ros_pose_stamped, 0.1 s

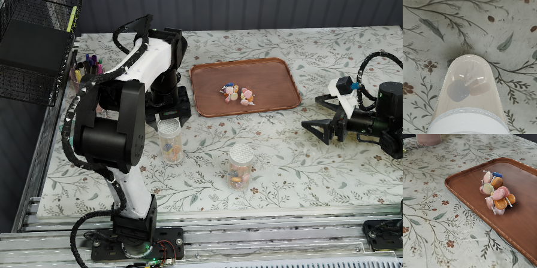R 280 -122 117, 52 83 -22, 85 -53 -1, 90. L 249 234 123, 4 -1 -100, 18 -98 2, 55. Camera -399 182 861, 64 -3 -77, -4 -100 0
right_pose: {position: {x: 0.2800, y: -0.1220, z: 0.1170}, orientation: {x: -0.685, y: -0.376, z: -0.545, w: 0.305}}
right_gripper: {position: 0.0897}
left_pose: {position: {x: 0.2492, y: 0.2345, z: 0.1226}, orientation: {x: 0.996, y: 0.091, z: 0.021, w: 0.009}}
left_gripper: {position: 0.0548}

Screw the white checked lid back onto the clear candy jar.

right_pose: {position: {x: 0.2799, y: -0.1218, z: 0.1171}, orientation: {x: -0.685, y: -0.376, z: -0.545, w: 0.306}}
left_pose: {position: {x: 0.2504, y: 0.2409, z: 0.1188}, orientation: {x: 0.995, y: 0.095, z: 0.029, w: -0.008}}
left_gripper: {position: 0.0134}
